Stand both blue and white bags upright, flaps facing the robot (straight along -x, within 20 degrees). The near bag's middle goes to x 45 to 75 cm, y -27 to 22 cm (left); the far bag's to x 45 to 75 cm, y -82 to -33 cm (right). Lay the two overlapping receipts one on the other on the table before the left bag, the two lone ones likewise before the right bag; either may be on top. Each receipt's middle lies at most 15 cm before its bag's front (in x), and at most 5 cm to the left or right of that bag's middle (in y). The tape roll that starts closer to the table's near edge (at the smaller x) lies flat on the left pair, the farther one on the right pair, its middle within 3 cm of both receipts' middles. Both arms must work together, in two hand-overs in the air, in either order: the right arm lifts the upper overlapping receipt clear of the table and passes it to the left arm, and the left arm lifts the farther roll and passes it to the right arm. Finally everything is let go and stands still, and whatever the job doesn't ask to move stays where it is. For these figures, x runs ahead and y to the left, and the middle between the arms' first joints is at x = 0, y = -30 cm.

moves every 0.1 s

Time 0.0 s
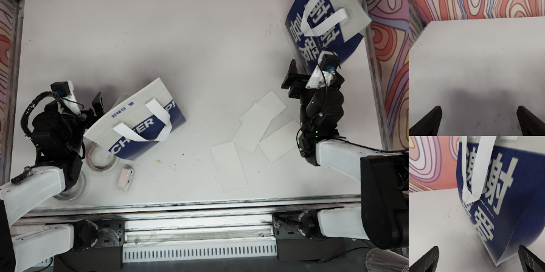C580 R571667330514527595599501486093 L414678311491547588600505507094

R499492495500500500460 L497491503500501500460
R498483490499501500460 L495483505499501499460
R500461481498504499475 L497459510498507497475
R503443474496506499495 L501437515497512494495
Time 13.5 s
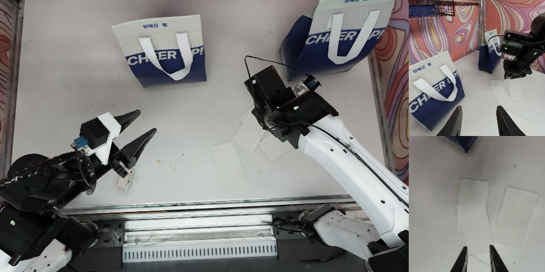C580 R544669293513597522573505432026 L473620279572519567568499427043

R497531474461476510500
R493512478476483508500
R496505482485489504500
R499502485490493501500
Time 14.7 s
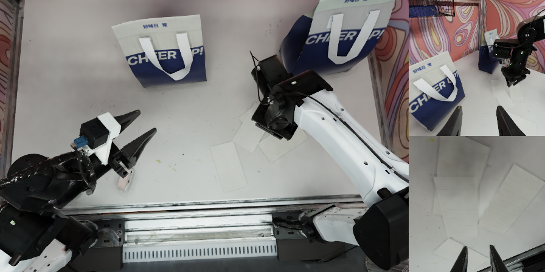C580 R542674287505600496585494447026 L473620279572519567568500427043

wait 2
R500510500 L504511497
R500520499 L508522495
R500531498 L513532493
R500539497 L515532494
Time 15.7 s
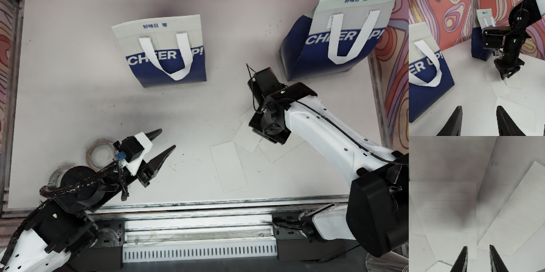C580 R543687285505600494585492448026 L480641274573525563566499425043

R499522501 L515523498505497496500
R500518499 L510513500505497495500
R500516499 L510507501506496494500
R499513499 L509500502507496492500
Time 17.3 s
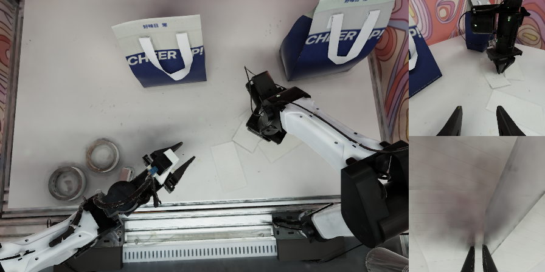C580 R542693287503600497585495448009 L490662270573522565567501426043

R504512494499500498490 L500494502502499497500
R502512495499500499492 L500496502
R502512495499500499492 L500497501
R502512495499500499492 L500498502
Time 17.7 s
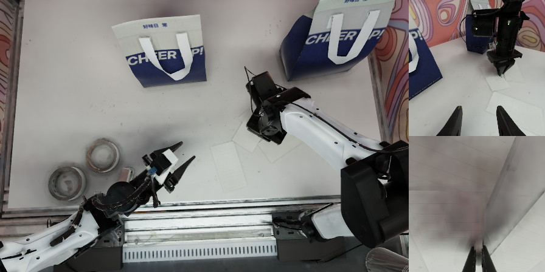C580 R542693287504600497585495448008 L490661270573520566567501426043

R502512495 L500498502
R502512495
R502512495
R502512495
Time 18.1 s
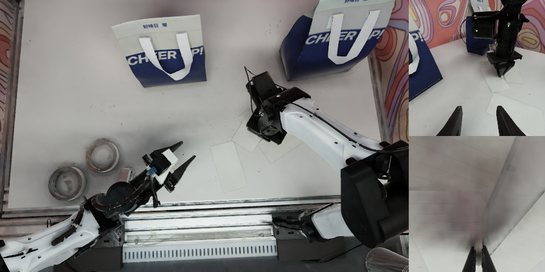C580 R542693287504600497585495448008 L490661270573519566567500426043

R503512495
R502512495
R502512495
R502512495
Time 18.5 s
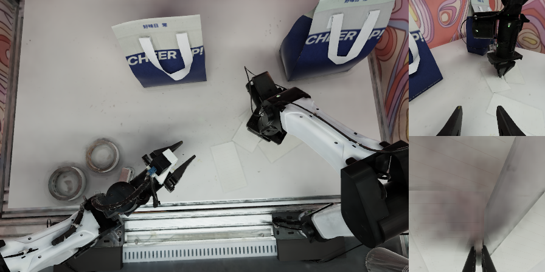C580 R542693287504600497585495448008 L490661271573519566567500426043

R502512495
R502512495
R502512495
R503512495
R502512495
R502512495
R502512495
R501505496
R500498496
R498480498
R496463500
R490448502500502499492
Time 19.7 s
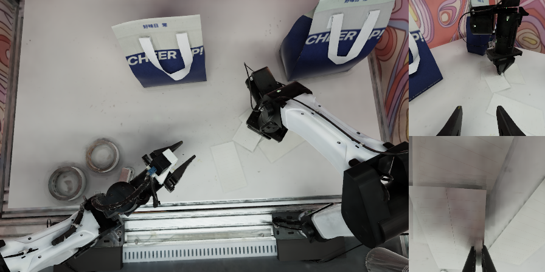C580 R542690288504600495585494448008 L490661271573519566567500426043

R486439500
R474441494500507500492
R465446490499511500492
R453451487498516500492
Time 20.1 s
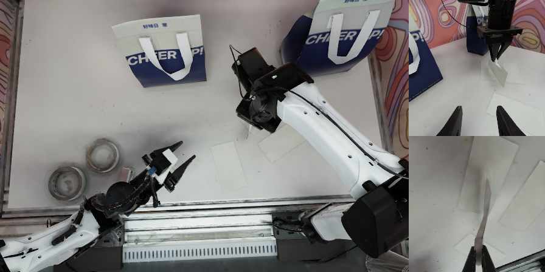C580 R530669291501600500583499445008 L490661271573519566567500426043

R447456488498519500492
R448464488497521499492
R453470488496522499492
R469479488496519498492 L506500504
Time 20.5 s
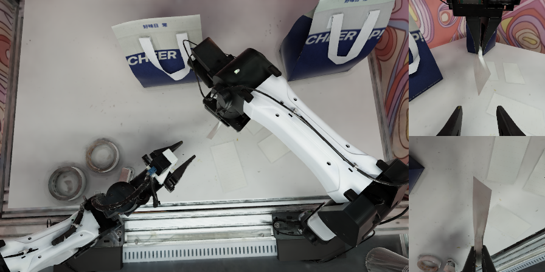C580 R512657291499600502576502435008 L490661271573519566567500426043

R482486489496515498492 L511501509
R496495489496510497492 L522498518
R501499492496507497492 L530491525501500497500
R501501494497504498492 L532486526503500496500
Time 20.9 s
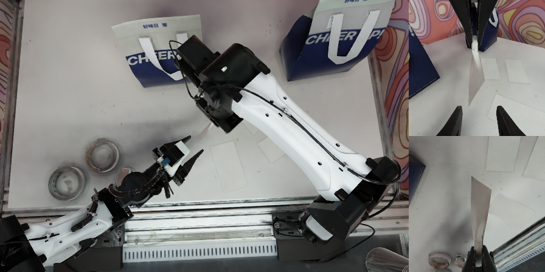C580 R508653289500600500568500427008 L496664276571524566568501426043

R500502495498502498492 L528486523503500495500
R500502496 L519488514503501496500
R499501497 L512490509502501497500
R499501498 L506490504502501497460
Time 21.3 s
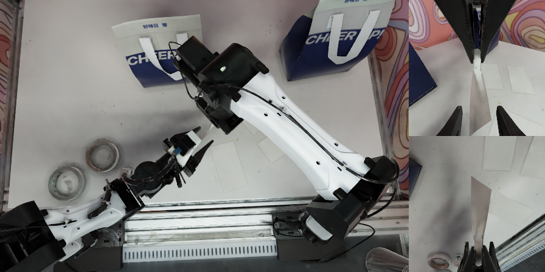C580 R508653288501600498567498426008 L501663280571522567568501427032

R499501499 L505490503502501497460
L504492502502501497479
L504492502502501497493
L504492502502501497493
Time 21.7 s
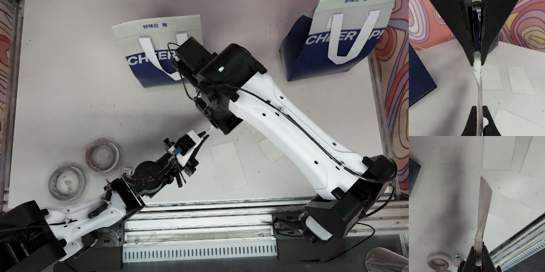C580 R508653288501600498567498425008 L501663280571522566568501427008

L504491502502501497493
L503491502502501497493
L503493502
L502495502
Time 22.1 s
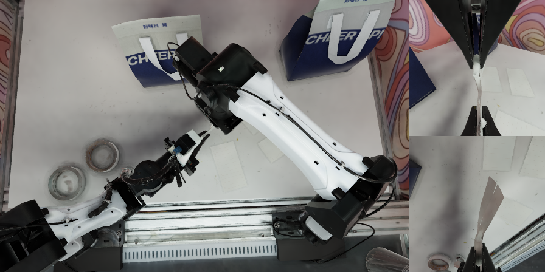C580 R508653288501600499567498425008 L502662281572521566567500426008

L502495501
L501496501
L501496501
L501496501
L501496501
L501496501
L501496501
L501496500
L501497500
L501497500
L500497500
L500497500
L500497500
L500497500
L500497500
L500497500
L500497500
L500497500
L500497500
L500498500
L500498500
L500497500
R499500499500500501524 L500498500
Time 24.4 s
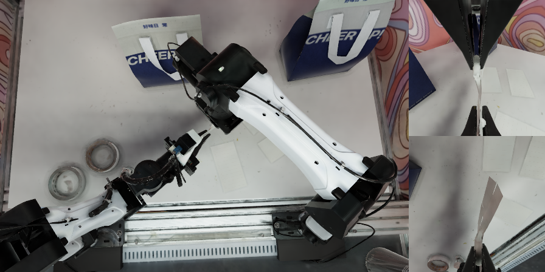C580 R508653288502600499567498425010 L502662281572520566567500426008

R499500499500500501524 L500498500
R500500499500500500518
R504500503
R506500505 L499503500
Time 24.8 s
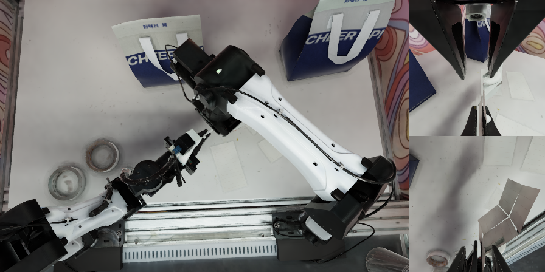C580 R506653287500600497567498426031 L502661281573518566567500426008

R506500505 L499503500
R506501505 L499503500
R506500505502501498500 L500503499
R506500505502501498500 L500503499
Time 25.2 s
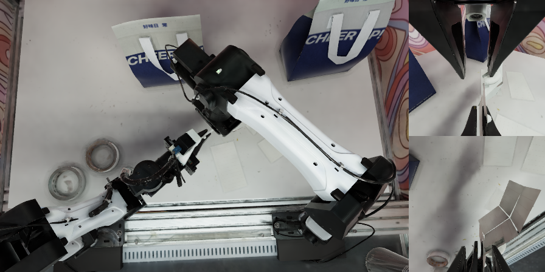C580 R507653287500600497567498426031 L502661281573518566567500426008

R514500510504501497500 L499503500499500502493
R520499515505501496500 L498503501499500503493
R529503521507501494500 L496504506503504512493
R534504524510501493500 L492506512506508520493
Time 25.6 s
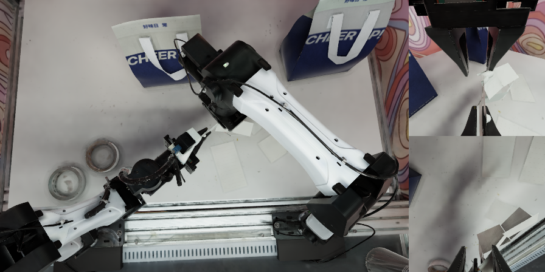C580 R512656291504600500565497424031 L502658283573518566567504426008

R536511523511500492500 L486510521512515536493
R534515522513500492500 L483518524516521549493
R532520521514500491500 L480525524518525559493
R527524520515499492500 L479535520517528566493
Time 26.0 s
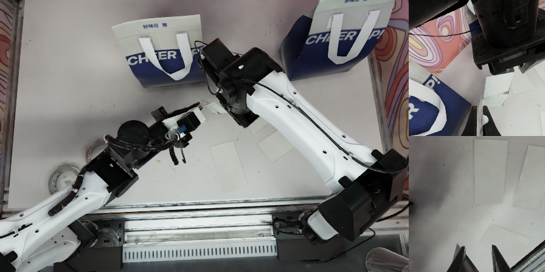C580 R522663295513599506564496423031 L497650296571527565555537425008

R524525521516499493500 L477545515514530570493
R523524523517500494500 L473549514513530572493
R520518524516500495500 L469556510511528570493
R517512525516500496500 L464563505508525568493
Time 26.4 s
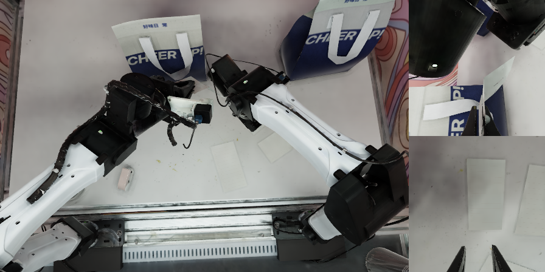C580 R530675298521597514564497423031 L493647307560551562505575434008

R510503522514499498500 L458569488503519555493
R507496517511499499500 L456569476500514543493
R503490513509499500500 L455571463496509529493
R502489509507500501500 L456570455494506519493
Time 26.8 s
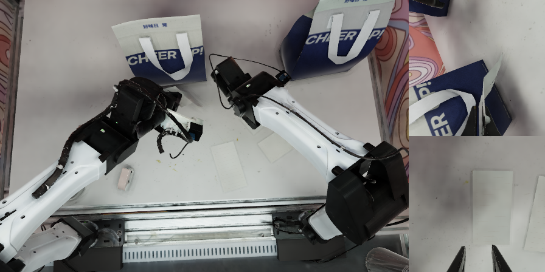C580 R533679302523595522564503423031 L482664303542570557462571441008

R502490506505500500500 L462564458495503511493
R503490504504500500500 L469558465497501506493
R503491504503500500500 L477555474497501504493
R503491504503500500500 L481553478497500503493
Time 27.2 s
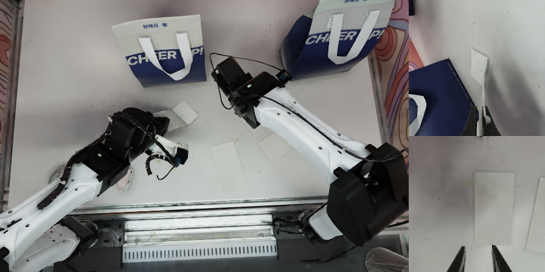C580 R533678303522595523564504423031 L474678293539574555457568440008

R502492503 L487542485498500502493
R501494502 L490538488497500502493
R500497501 L492530490496500503519
L492525490495500504519
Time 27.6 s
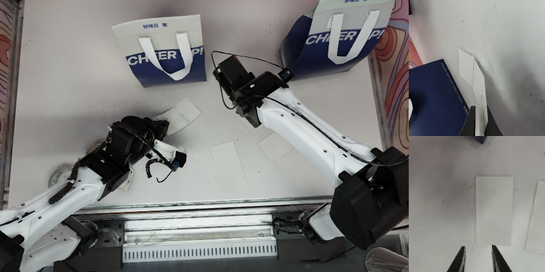C580 R533676303522594525564506423031 L473683292541570558459571443018

L488522485494500504514
L484522479492500505500
L476519469490498505500
L471510463489497504500
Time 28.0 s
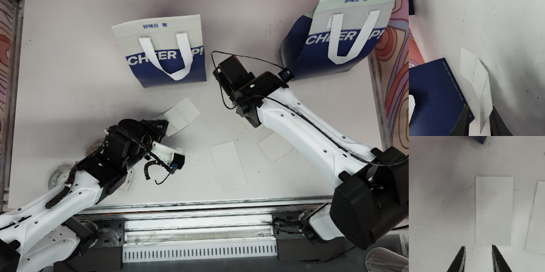C580 R533676303522594526564506423031 L471682290542569560459573444025

L466501459481486500514
L463499458471477496514
L456502456460464492508
L451503456453455490500
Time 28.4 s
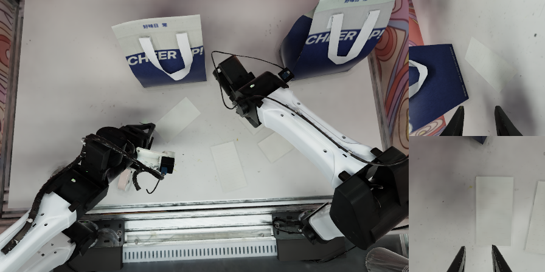C580 R533676303522594526564506423031 L465672284540570560477571433039

L443509452450448489500
L437516446449444488500
L430526439450441489500
L428529435451440489500
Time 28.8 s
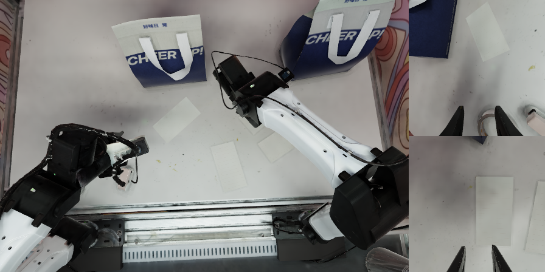C580 R533676303522594526564506423031 L446667276523583550538540417039

L428530434455439490500
L430528434458439490500
L436526434462440491500
L441525434465441492500
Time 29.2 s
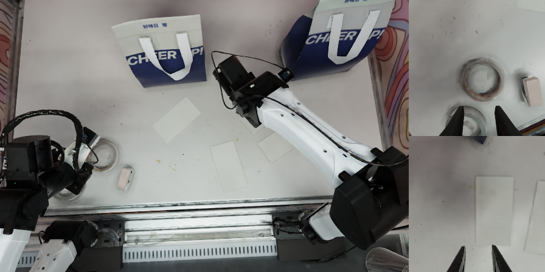C580 R533676303522594526564506423031 L424670265507592538583516447039

L457521440470450493500
L469517448474459493500
L486514459479475495500
L497511468483486495500
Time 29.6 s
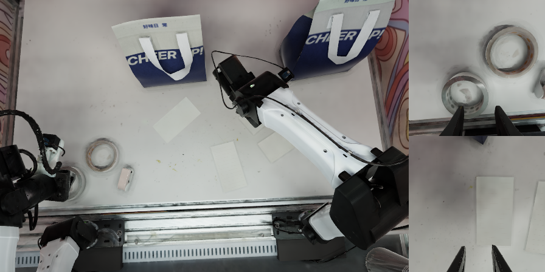C580 R533676304522594526564506423031 L409673254497597524600505492039

L504508475487494496500
L506507478488497496500
L506508479488498496500
L506508479488498496500
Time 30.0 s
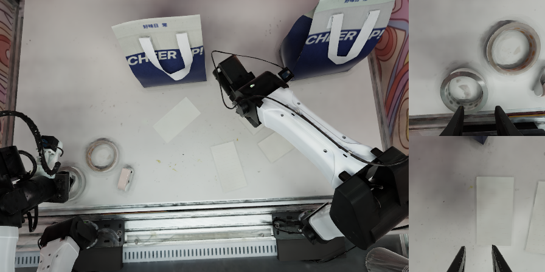C580 R533676304522594526564506423031 L409673252498598521600504494039

L506507481490499497500
L504505485492499498500
L503503490495500499500
L502503494497500499500
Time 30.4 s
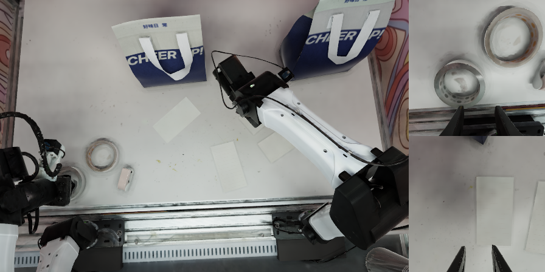C580 R533676304522594526564506423031 L410674249499599515600501495039

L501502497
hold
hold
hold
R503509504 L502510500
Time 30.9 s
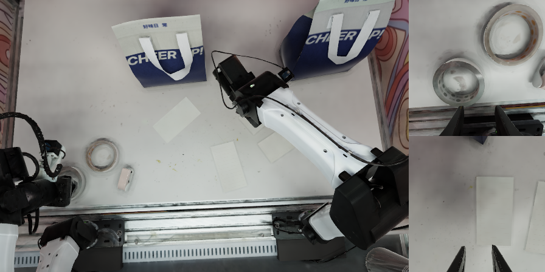C580 R533676304522594526564506423031 L411675248500599514600501495039

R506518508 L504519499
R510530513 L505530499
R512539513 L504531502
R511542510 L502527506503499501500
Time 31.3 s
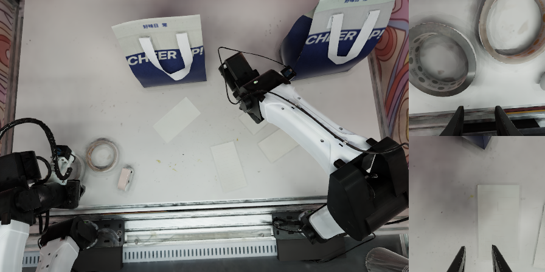C580 R537682307523594526563506422031 L413684245501599510600499495039

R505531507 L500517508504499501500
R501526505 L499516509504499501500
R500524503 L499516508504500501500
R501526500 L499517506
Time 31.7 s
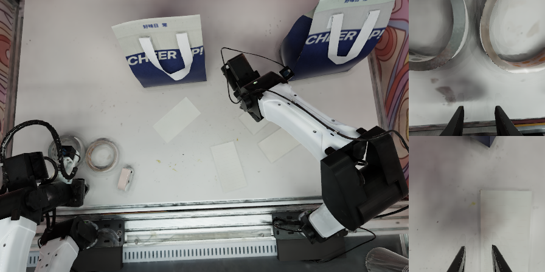C580 R537687310523594527563507423031 L413689246501599511600500496039

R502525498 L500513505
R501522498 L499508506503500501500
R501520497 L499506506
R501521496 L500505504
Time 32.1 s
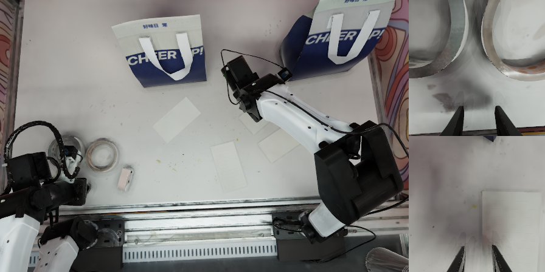C580 R537691311522594528564508423031 L412691247501599513600500496039

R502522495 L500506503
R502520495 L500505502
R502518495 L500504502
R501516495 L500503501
